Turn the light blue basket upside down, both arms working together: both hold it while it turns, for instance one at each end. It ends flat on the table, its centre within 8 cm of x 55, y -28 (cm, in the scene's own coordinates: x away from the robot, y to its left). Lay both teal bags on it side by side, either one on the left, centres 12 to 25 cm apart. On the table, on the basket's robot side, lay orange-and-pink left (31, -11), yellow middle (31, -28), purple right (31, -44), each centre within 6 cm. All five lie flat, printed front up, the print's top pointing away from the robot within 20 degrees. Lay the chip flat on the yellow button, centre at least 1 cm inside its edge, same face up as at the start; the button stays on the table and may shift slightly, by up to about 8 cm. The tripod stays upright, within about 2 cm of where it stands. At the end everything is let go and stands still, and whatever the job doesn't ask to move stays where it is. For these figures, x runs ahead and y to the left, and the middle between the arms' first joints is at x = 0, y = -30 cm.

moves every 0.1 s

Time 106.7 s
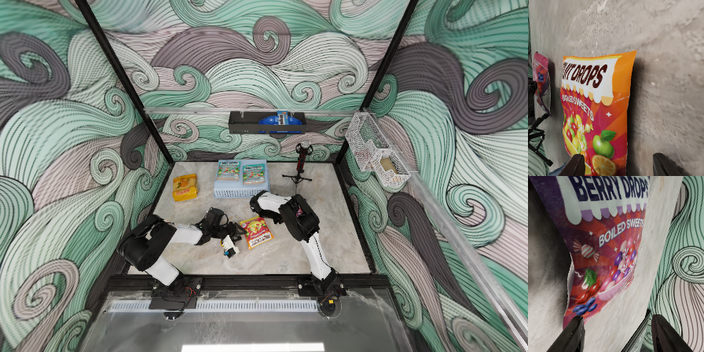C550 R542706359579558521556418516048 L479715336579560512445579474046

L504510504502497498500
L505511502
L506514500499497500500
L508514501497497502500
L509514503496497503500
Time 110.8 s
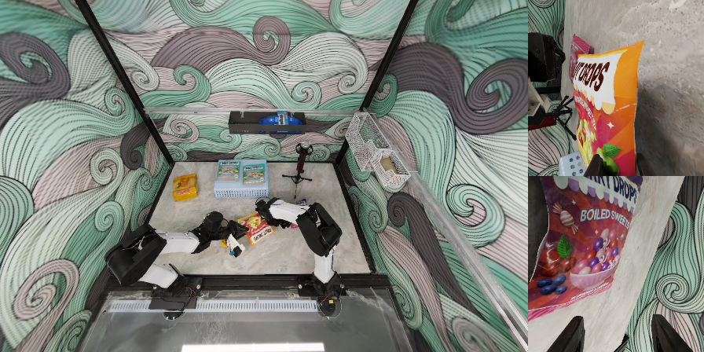C550 R547701356569560541549420535048 L484704337582549530460586469019

R509484516506474502500 L488494521500466499490
R510482517507474502500 L485493523501465498490
R508481517507474502500 L483493524501464498490
R506479518507474502500 L480493524501464498490
R505480517506473503500 L478492524501464498490
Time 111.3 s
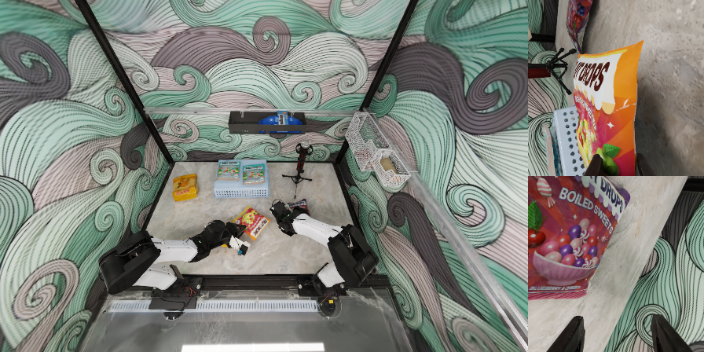C550 R555697356553560560537420547048 L480704341566550556471586458019

R499484517505480503500 L476493524502464497490
R493488516505486503500 L474495522501463498490
R488491515505491503500 L473497521501463499490
R491495510504495503500 L471498521500463499490
R493496508504497504500 L471495523501463499490
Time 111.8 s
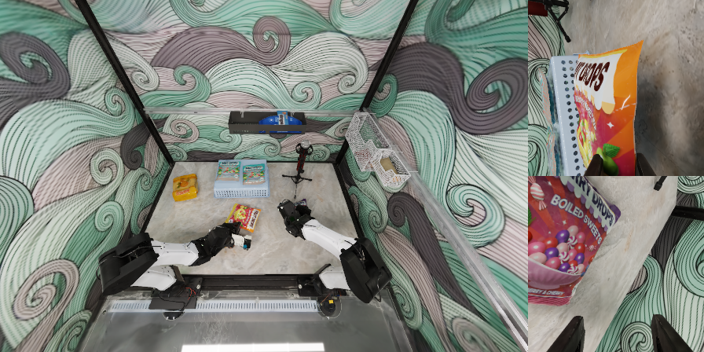C550 R555695358545559567530419551048 L473703345542549576487586451019

R495496507504498504500 L472494523502463498490
R496496506504499504500 L472495521502464499490
R497496504504499503500 L471498519502464500490
R499496503503500502500 L469498518502464501490
R500496501 L469497517502464501490
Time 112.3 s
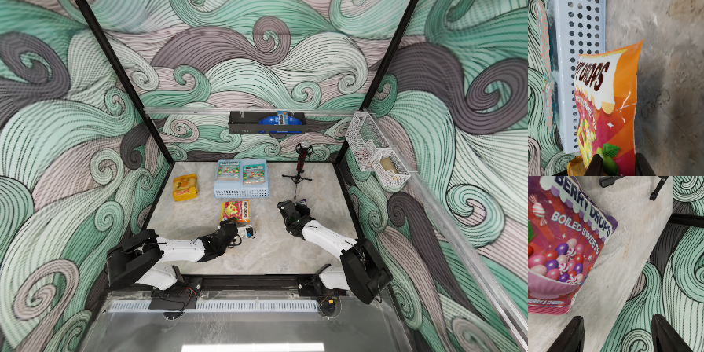C550 R553694360541558570531419549048 L466702352513549586507586450019

R501498501 L468497515502464501490
R501499500 L468498513503464502490
L466499511503464503490
L465499510503464504490
L464498509503464505490
